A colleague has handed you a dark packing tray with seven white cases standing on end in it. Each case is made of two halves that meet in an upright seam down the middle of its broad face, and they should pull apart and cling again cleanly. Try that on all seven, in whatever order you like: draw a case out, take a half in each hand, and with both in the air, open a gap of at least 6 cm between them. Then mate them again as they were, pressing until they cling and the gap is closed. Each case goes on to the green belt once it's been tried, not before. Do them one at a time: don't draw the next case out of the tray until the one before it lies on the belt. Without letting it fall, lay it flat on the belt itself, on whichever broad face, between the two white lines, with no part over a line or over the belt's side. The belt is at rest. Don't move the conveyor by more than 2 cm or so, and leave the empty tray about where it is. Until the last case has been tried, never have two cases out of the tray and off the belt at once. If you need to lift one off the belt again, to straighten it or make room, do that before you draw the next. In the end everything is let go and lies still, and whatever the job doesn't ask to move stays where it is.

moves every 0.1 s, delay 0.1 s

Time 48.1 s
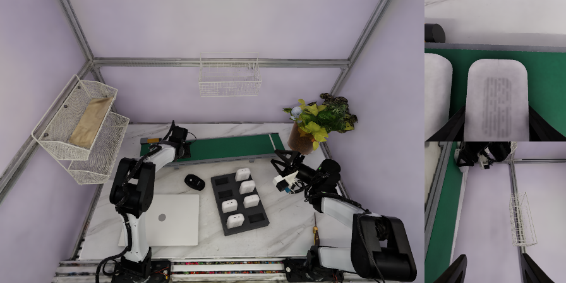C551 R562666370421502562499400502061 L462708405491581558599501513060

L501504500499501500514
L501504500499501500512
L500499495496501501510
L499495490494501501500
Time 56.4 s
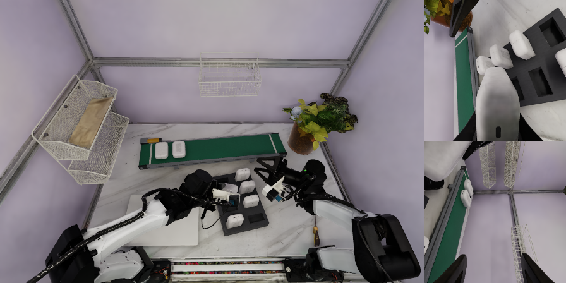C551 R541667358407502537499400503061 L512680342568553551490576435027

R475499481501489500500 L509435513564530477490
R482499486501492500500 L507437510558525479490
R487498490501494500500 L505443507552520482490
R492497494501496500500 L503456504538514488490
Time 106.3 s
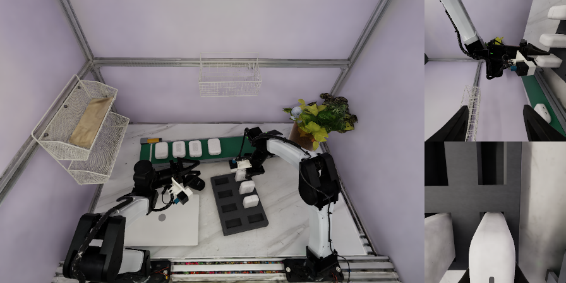C551 R542711374472596492479502598027 L490667355595501531499600500060

R500490498498500499486
R501481495496500498486
R501466495496500499490
R503454495497500499490
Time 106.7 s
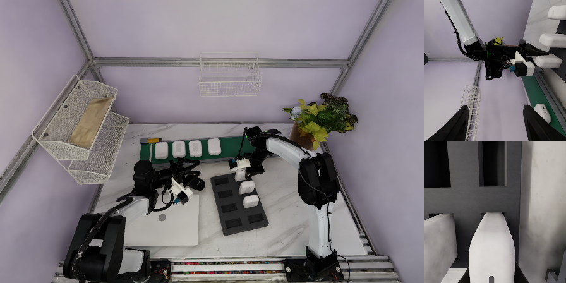C551 R541708374473596490479504598027 L490667355595501531499600500060

R497437501505499503490
R492425507512497507490
R484421498526493516490
R478416487539488523490
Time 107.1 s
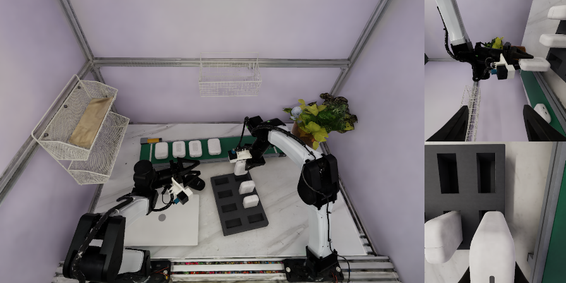C551 R539693377469595498478495597027 L490667355595501531499600500060

R474423474548484528490
R467428479555481532490
R464441487558480534490
R464448491560481534490
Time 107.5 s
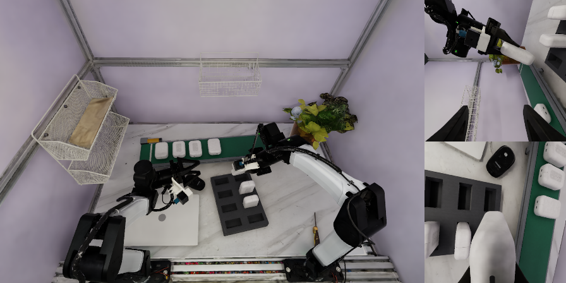C551 R534680362446580526470453583027 L490667355595501531499600500060

R464448492561481535490 L503500499
R464440490563482536490 L506500499
R467433492562484535490 L512500496500501500500
R471429491560485534490 L517500495500502500500
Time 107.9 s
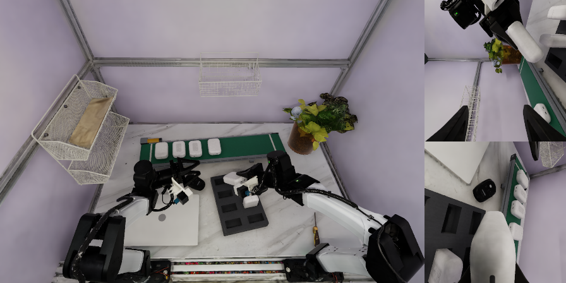C551 R527681355425553540474421555027 L490667355595501531499600500060

R478431491553488531490 L517500494500503500500
R483433492547491527490 L513500495
R489445495536494520490 L507500498
R493460497525496514490 L505500499500501500500
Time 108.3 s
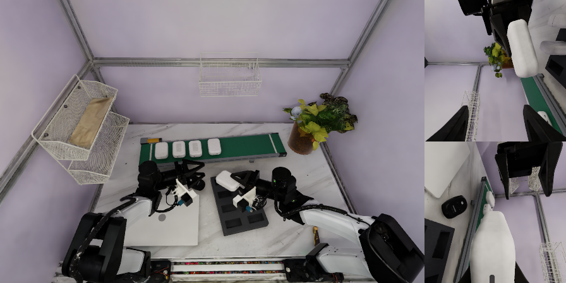C551 R520675351411517543490402518027 L494667353596501529499600500060

R498467499518499510490 L503500499
R500471500514500508490 L503500499
R501473500512500507490 L503500499
R501475501511501506490 L503500499
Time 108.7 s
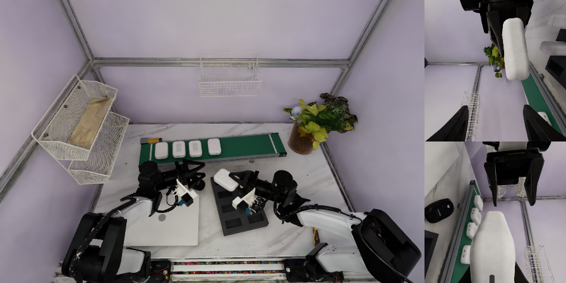C551 R519673350410511542493401511027 L494667353596501529499600500060

R501477501510501505490 L503500500
R502479501509501505490 L502500500
R502481501508501504490
R502484501506501504490
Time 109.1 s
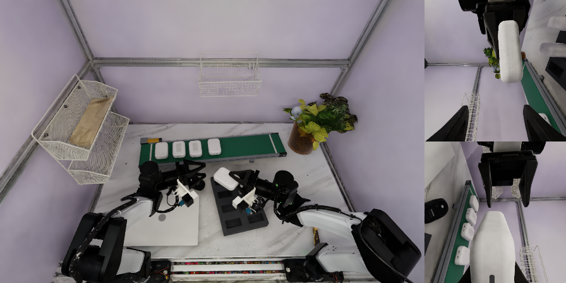C551 R519670350410507542496400507027 L495667352596501528499600500060

R502488501505501503490
R502491501503501502490
R502495501
R501498501
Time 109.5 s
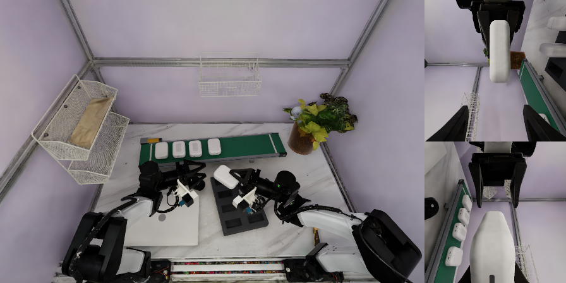C551 R519667350409502542499400502027 L495667353596501528499600499060

hold
R500502501 L500498501
R501502501 L500498501
R500502501 L500498501
R500502501 L500498501
R500502500
R500502501
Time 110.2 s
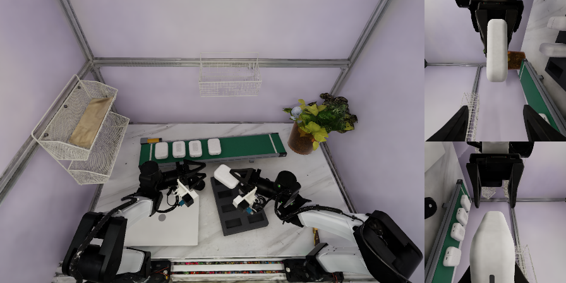C551 R519666350409502542499400502027 L495667353596501528499600499060

R500502501
R500502501
hold
R500502500
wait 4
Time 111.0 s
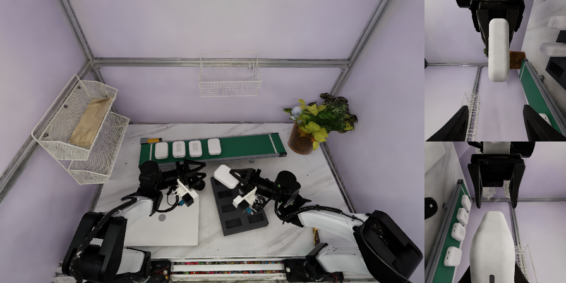C551 R519667350409502542499400502027 L495667353596501528499600500060

hold
L505501501500498500500
L510501503501496500500
L522503499500496500500
L529505497500496500500
L532505492500497500500
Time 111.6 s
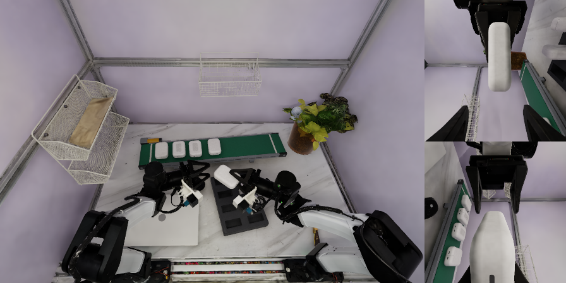C551 R519667350409502542499400502027 L500667352596501528499600500060

L530505491500497500500
L522503491500498500492
L516503491499499500492
L507503496499498500495
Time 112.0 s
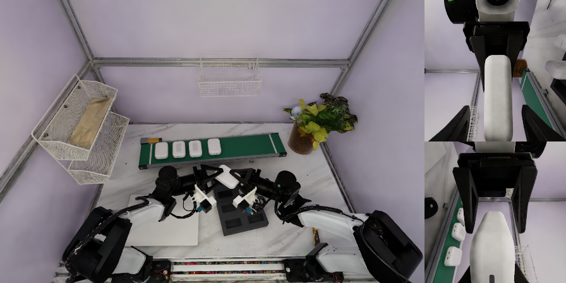C551 R519667350409502542499400502027 L511667347596501526499600500054

L502503499
L499503500
L498504500
L498504499
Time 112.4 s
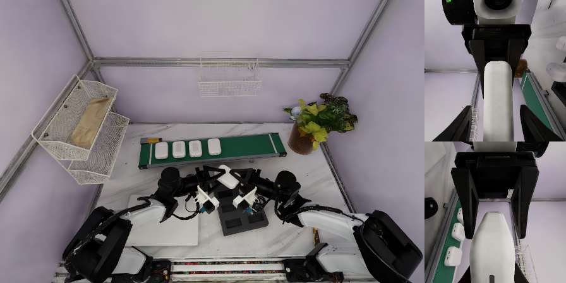C551 R519667350409502542499400502027 L512667347596501528499600500052

L499504498
L499504498
L499504498
L499503498
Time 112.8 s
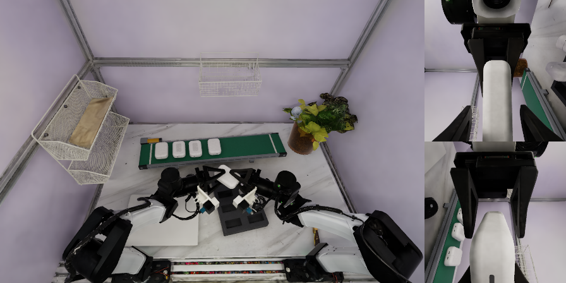C551 R519667350409502542499400502027 L512668347596501528499600500052

hold
hold
hold
L500499500501500500460
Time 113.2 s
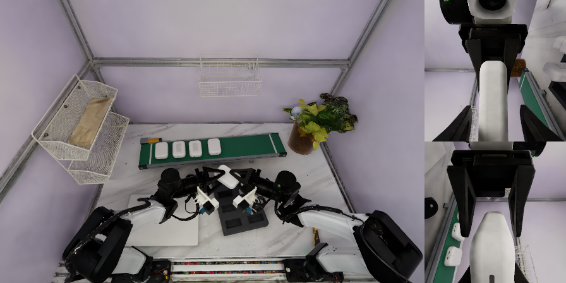C551 R519667350409502542499400502027 L512668347596501528499600499052

L500499500501500500460
L500499500501500500479
L500500500500500500485
R504499505500502500490 L500500500500500500485
